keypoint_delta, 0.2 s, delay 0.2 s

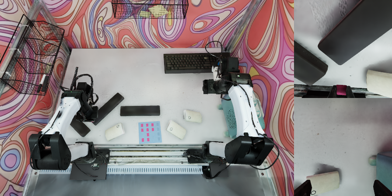R 319 736 435, 0 92 40, 100 0 0, 80. L -300 854 317, 0 100 -4, 100 0 9, 11. Camera 945, -1 89 46, 100 1 0

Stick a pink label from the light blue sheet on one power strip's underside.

R500500500504500500495500500 L445508495490500508512500507
